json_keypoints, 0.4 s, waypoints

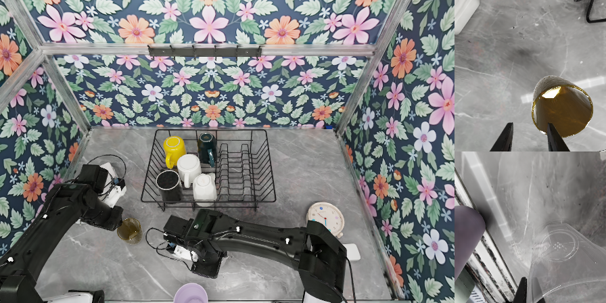R 116 -17 105, -1 -2 -100, 96 -26 0, 6. L 243 287 115, 19 -5 -98, -26 -97 0, 35. Camera -115 -57 900, 63 -1 -78, -1 -100 1
{"right": {"points": [116.7, -14.7, 225.3, 103.2, -13.5, 105.3, 128.5, -20.4, 105.3]}, "left": {"points": [221.3, 293.1, 232.9, 236.3, 260.2, 115.3, 250.6, 313.2, 115.1]}}

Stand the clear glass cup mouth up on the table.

{"right": {"points": [117.6, -11.8, 218.8, 108.3, -8.2, 98.8, 127.6, -13.4, 98.9]}, "left": {"points": [225.1, 292.5, 227.2, 244.1, 259.7, 110.2, 257.7, 311.8, 110.2]}}
